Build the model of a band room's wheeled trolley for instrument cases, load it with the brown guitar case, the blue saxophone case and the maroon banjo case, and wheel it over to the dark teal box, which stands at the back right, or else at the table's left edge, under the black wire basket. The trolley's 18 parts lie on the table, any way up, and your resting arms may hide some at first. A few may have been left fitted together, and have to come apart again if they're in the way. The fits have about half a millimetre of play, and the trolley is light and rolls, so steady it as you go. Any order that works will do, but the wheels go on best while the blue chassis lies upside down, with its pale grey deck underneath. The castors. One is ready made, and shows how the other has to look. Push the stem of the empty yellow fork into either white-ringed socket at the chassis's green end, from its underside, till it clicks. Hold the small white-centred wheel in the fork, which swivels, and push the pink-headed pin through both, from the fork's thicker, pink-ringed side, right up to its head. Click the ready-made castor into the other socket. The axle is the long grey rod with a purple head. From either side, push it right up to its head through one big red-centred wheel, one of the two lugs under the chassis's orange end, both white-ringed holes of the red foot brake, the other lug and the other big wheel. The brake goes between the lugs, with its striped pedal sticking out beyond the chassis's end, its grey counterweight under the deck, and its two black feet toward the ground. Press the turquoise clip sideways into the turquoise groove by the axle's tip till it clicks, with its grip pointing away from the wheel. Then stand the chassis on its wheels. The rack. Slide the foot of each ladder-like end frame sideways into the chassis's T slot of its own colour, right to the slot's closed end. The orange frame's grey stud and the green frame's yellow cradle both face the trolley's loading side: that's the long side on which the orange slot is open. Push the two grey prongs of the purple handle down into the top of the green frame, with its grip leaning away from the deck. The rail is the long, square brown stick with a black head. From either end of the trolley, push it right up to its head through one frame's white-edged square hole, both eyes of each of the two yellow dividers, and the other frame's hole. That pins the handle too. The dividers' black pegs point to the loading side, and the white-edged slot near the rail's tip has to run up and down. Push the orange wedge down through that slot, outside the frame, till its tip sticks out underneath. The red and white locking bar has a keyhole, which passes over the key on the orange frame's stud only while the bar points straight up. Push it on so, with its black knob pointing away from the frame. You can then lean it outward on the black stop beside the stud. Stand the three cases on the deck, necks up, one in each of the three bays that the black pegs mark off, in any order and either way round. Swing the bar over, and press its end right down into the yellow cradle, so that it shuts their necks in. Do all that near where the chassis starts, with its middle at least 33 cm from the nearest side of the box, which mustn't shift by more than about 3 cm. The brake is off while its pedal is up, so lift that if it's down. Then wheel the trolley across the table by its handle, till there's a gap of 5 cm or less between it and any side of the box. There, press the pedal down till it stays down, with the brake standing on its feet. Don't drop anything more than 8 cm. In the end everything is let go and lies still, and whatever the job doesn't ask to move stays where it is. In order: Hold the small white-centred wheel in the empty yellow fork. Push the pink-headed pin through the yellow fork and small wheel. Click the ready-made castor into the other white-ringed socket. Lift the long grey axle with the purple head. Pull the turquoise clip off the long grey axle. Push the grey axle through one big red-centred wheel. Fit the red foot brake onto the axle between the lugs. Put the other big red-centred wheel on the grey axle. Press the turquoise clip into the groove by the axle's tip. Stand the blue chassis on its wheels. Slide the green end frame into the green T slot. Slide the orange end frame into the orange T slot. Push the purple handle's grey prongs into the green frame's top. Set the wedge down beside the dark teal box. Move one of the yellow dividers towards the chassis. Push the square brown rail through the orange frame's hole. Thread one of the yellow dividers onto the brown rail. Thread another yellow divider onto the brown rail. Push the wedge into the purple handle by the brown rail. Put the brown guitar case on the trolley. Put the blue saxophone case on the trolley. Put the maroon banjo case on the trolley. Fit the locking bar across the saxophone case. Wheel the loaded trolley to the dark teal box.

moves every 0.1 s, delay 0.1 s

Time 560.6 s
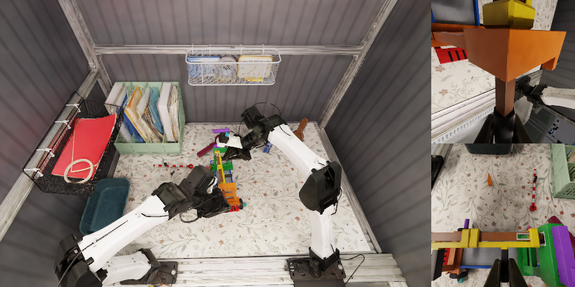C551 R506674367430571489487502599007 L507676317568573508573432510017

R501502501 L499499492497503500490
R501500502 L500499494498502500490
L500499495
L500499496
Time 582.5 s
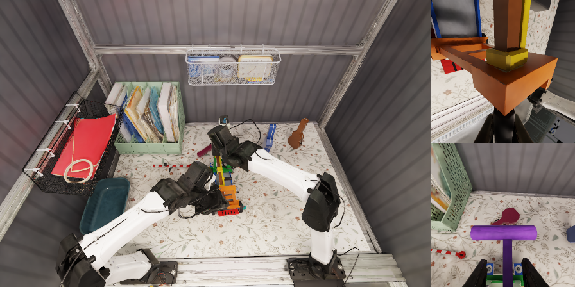C551 R503666386490557582599502511036 L505675319567574508573433510017

R502503499
R502504499
R502503499499500500464
R502503499499500500464
R502503499499500500486
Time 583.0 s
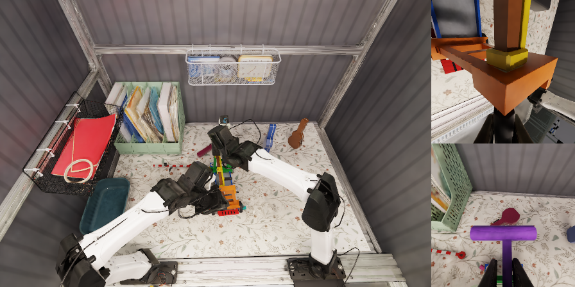C551 R503667386490557582599502511009 L505675319567574508573433510017

R501503498499500499492
R502503498499500499492
R502503498499500499492
R502503498
R502503498
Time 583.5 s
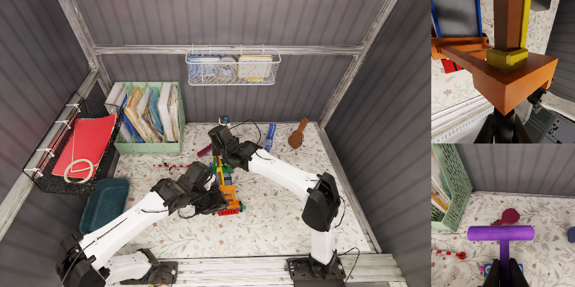C551 R503667386489556582599502511009 L505675319567574508573433511017

R501503498
R501502498
R501502498
R501502498
R501502498
R501502498
R501503498
R502502499
R502502499
R501502499
R501502499
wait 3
L501499503501500498490
L502498506502499498490
L501498507503499497490
L500499508503499497490
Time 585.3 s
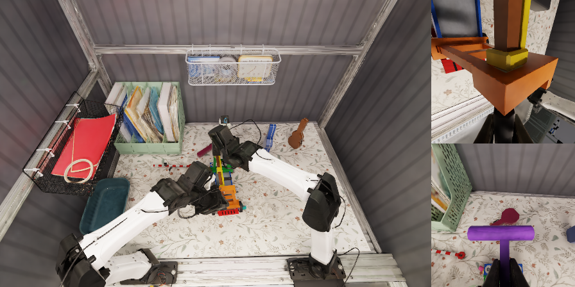C551 R504667386490557582599502511009 L505675319567574508573433510017

L500499513503499497490
L499500516503499498490
L500501517503498498490
L500502518504498499490
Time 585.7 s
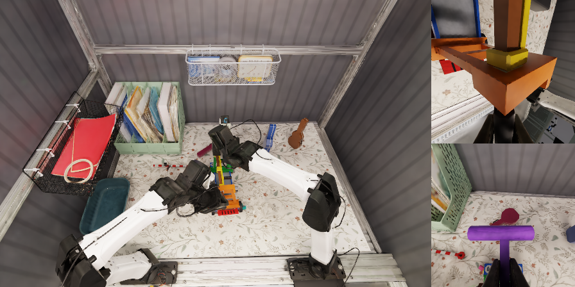C551 R504667386490557582599502511009 L505675320569572507572431510017

L500502519504498500490
L501502518504498500490
L500501520503497500490
L500501521503496500490
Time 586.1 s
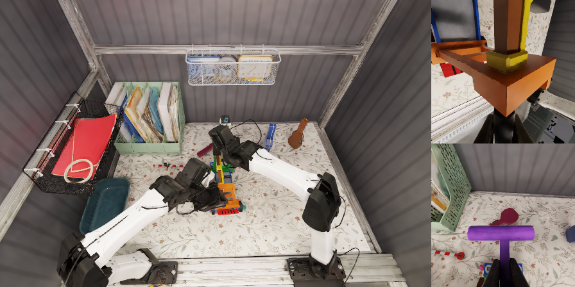C551 R504667387490557582599502511009 L505675321569572507571430509017

L500501520503496501490
L500501517503496501490
L500501515503496501490
L499501514503496501490
